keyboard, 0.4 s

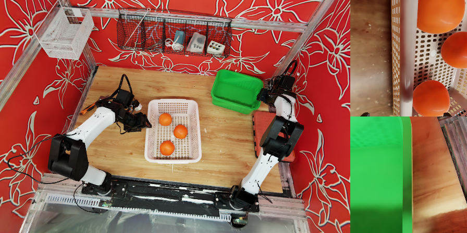R 502 851 634, 5 81 59, 92 19 -34, 61. L -128 846 443, 53 84 8, 85 -53 2, 56. Camera 971, 2 86 51, 100 -2 0

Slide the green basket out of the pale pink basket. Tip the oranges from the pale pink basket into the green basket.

R> d4 f32 w23 x1 L> d20 f31 w4 x1
